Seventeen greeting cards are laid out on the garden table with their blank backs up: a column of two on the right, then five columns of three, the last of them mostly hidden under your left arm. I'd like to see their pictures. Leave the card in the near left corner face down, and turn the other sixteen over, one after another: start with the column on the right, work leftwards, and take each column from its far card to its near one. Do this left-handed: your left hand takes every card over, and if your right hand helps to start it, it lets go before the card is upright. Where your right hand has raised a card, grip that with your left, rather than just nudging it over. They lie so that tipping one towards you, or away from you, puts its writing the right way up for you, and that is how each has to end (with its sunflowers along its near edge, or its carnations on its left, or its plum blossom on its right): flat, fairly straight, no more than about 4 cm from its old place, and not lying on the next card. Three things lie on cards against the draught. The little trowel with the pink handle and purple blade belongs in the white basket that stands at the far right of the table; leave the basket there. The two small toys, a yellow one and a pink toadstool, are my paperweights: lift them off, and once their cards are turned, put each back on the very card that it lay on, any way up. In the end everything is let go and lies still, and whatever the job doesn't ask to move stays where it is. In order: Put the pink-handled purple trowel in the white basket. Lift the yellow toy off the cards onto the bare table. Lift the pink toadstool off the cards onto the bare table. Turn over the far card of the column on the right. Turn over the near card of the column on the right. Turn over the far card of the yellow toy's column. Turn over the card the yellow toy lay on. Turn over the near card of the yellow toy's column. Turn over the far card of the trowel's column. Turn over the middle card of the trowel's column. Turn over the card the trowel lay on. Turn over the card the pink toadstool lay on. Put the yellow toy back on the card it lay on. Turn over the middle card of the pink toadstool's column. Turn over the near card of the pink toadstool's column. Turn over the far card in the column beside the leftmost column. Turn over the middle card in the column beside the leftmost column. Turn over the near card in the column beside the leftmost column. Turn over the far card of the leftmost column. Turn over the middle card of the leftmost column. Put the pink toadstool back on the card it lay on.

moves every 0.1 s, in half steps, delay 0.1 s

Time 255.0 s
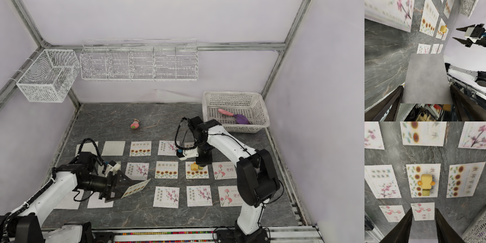C551 R525704353500600499499501600041 L447697318584554500551421535088

L520506511361410495500
L520516511360410496500
L517528508374420496500
L516534509391432496500
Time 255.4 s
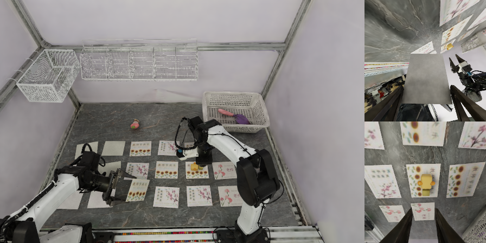C551 R525704353500600499499501600041 L451697317585552499523464590088

L508534512428452498500
L503530512458470499500
L502530511480484499500
L500532507491492501500
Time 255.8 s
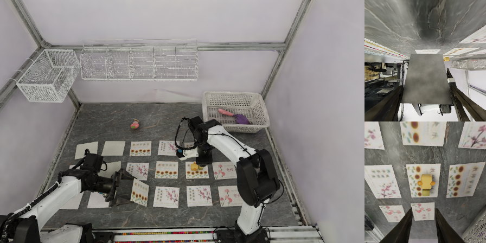C551 R525704353500600499499501600041 L452700318586552500501499600088

L501530504496496501500
L501526504
L499520503
L499516503
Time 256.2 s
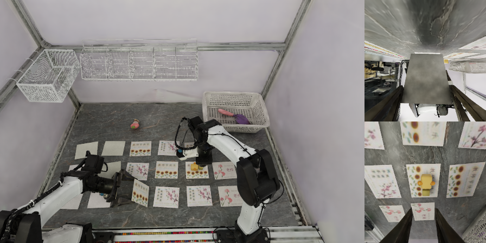C551 R525704353500600499499501600041 L452702318586551500498502600088

L498514501498500501504
L500514500
L500514500
L500510500
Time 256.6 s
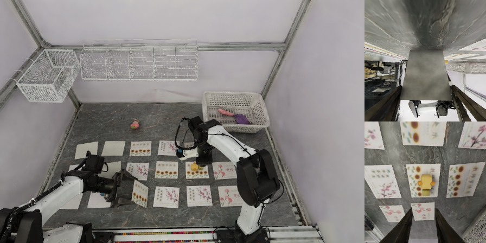C551 R525704353500600499499501600041 L452703318586551500498502600091

L500506500
L500504500
hold
hold
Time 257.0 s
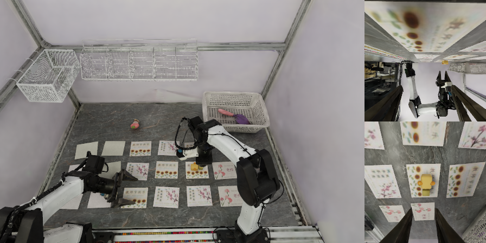C551 R525704353500600499499501600041 L453704318586551500498502600091

L494486499
L487470499
L475466505507502503500
L463466513516506502500
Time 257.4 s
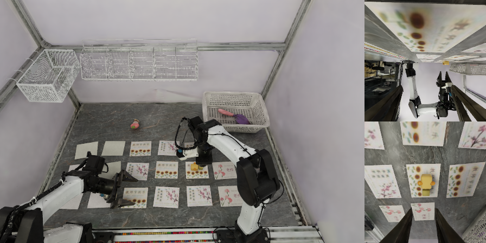C551 R525704353500600499499501600041 L452703318586552499499504600091

L450484529538520503500
L444500538555534506500
L441506555580552511500
L440502568601566514500
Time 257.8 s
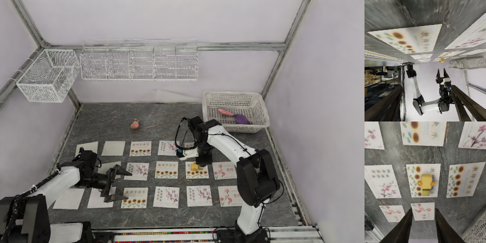C551 R525704353500600499499501600041 L445702324585553502505488599091

L438502576613576517500
L436504577619580518500
L434506574617584520500
L433508572617586520500
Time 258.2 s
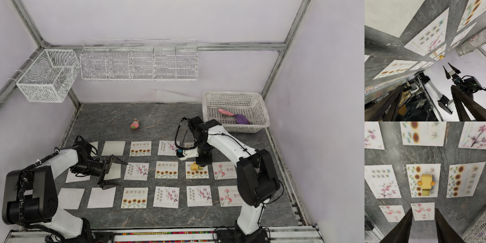C551 R525704353500600499499501600041 L436703338582557503536443574091

L431508573614588519500
L430508572613590520500
L430506572610592520500
L432506570609592518500
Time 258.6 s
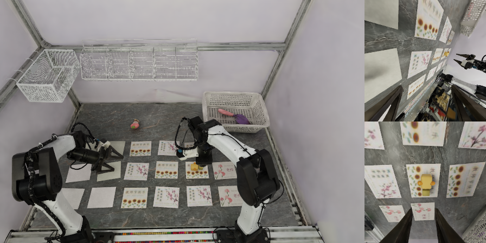C551 R525704353500600499499501600041 L426705352579561504560422515091

L432506570606594517500
L432508568605596516500
L432508568602598515500
L431506566601600514500
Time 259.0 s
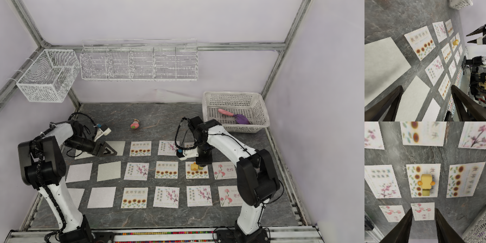C551 R525704353500600499499501600041 L415708369575566504555440442091

L433508562596600513500
L434508557592600510500
L445518540575586507500
L455528523559572506500
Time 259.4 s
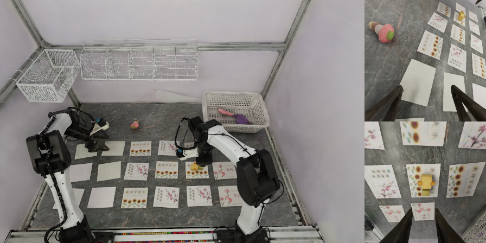C551 R525704353500600499499501600041 L406710384572569504521483404091

L473530499536550502500
L482528491520532501500
L487524485507518500500
L488524486503510501500
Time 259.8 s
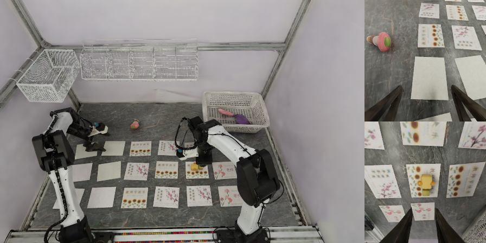C551 R525704353500600499499501600041 L404714386572570501503498400091

L488522489
L488524489
L488520489
L488516489
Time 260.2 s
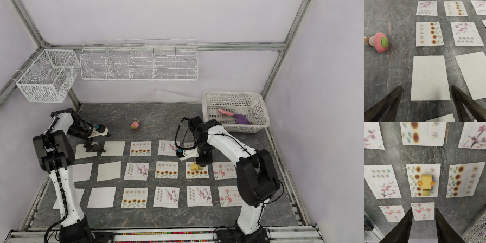C551 R525704353500600499499501600041 L404716385572570500500500400091

L489512491
L489510491
L489510491
L489510491
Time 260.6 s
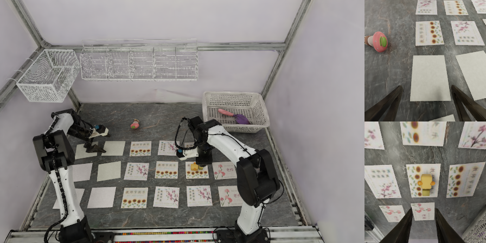C551 R525704353500600499499501600041 L404717385572570500500500400091

L490508490
L493504493
L498498494
L501498494
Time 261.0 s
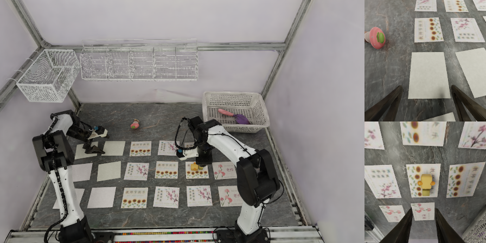C551 R525704353500600499499501600041 L402718385571570499500500400091

L502498496
hold
hold
hold
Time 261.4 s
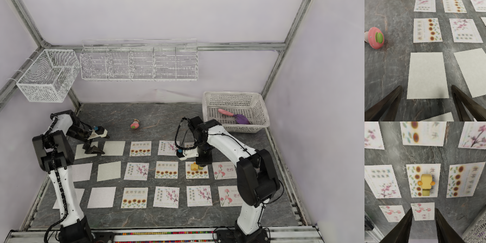C551 R525704353500600499499501600041 L402718384572570499499499400091

hold
L499506498500498500500
L499512496500496500500
L499518496
L497516502
L493506512507496503500
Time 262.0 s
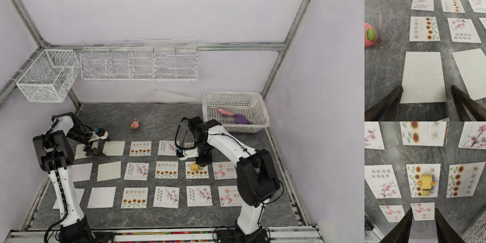C551 R525704353500600499499501600041 L403721382572569497499496400091

L493502512507496503500
L494500509506496501500
L496498508
L496498508
